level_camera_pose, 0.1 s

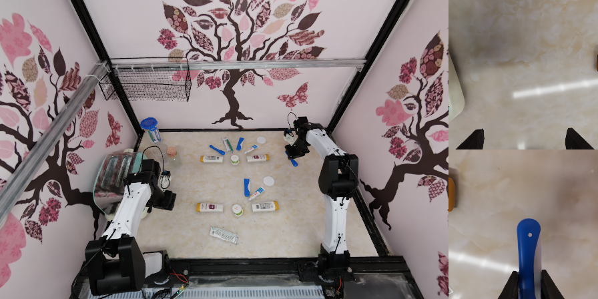R 333 818 624, -6 98 19, 96 0 29, 19. L -257 772 352, 2 99 14, 99 0 -16, 71. Camera 881, -1 77 64, 100 1 0
R583704406494598519596500529019 L436693338502599514599500484071

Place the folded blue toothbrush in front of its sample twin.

R581705405494598519595500530004 L436693338502599514599500484072
